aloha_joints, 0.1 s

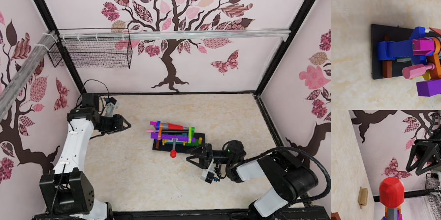R joints 23 94 19 75 -63 -81, 226 -48 157, 8 100 0, 15 -1 99, 50. L joints 5 87 81 -62 37 1, 342 233 222, 36 -57 -74, -16 -82 55, 33. Camera -126 64 894, 64 -1 -77, -3 -100 0
[0.083, 1.515, 1.412, -1.077, 0.651, 0.010, 0.37, 0.397, 1.632, 0.325, 1.301, -1.091, -1.422, 0.56]

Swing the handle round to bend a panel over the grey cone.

done
